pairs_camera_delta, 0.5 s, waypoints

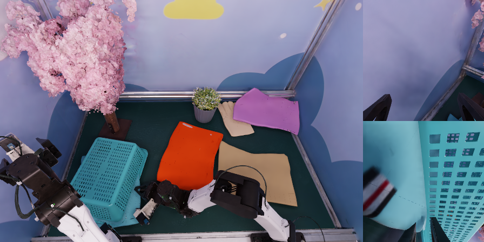R -180 292 858, -89 -5 46, -30 -70 -65, 21. L -461 88 595, -75 -43 50, 66 -57 49, 91. Camera 885, 2 -64 -77

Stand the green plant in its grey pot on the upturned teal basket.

R: position x=+54 y=-59 z=-52 rotation rx=-3.5 ry=+10.2 rz=-1.5 grip=+9 | L: rotation rx=-0.1 ry=+0.0 rz=+0.0 grip=+1
